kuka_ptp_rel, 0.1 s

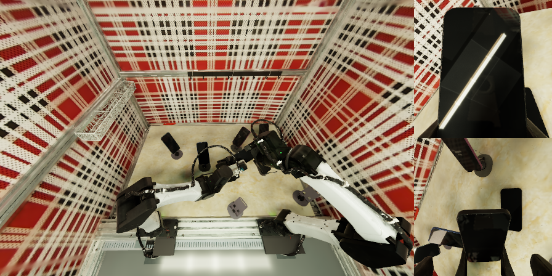R joints 39 70 82 -68 18 89, 257 -162 291, 60 10 -79, -64 -54 -55, 93. L joints -65 92 51 20 -27 26, 269 -83 192, 76 -56 -33, -64 -54 -55, 72. Camera -53 54 799, 63 0 -77, 0 -100 0

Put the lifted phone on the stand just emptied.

R: PTP_REL {A1 -0.58, A2 0.46, A3 -1.35, A4 1.62, A5 -0.38, A6 -0.71}
R: GRIP(93.4)
L: GRIP(31.1)
